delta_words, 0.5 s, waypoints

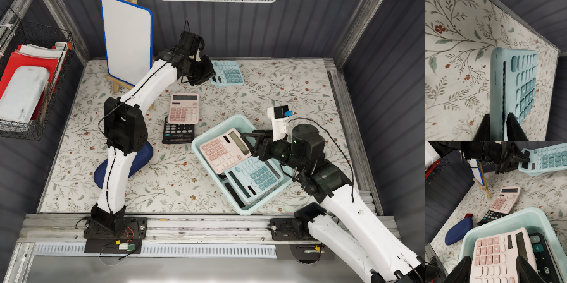R 108 646 356, -68 35 64, 71 54 46, 46. L -8 727 661, 51 74 44, 77 -62 15, 15. Camera 870, 0 89 46, 100 0 0

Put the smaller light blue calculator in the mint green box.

R left 69 up 5 away 115 tipnear 27 ccw 6 tipright 6 open 4 L left 97 up 90 near 91 ccw 23 tipleft 3 close 15
